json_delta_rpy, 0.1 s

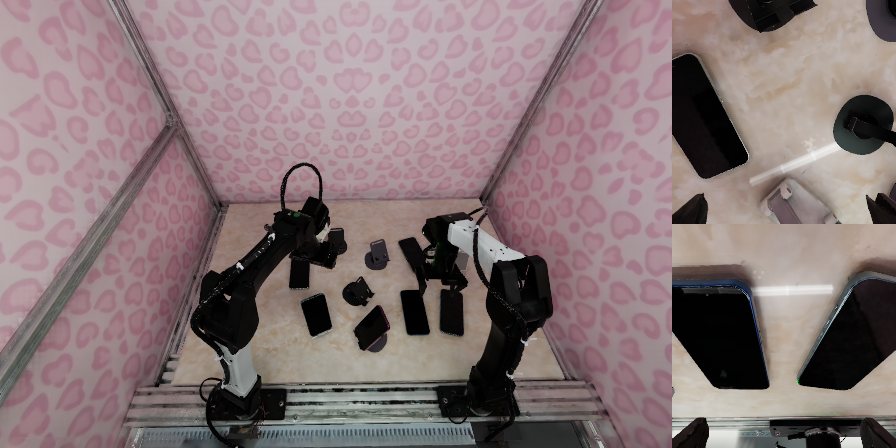R 272 -242 91, -33 1 -94, -3 -100 0, 90. L 359 117 146, 18 -18 -97, -36 -93 11, 90. Camera -113 57 885, 64 1 -77, -1 -100 -2

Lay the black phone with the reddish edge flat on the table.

{"right": {"grip": 1.00}, "left": {"position": {"x": -17.2, "y": -14.9, "z": 11.7}, "rotation": {"roll": -1.8, "pitch": -2.4, "yaw": -3.5}}}
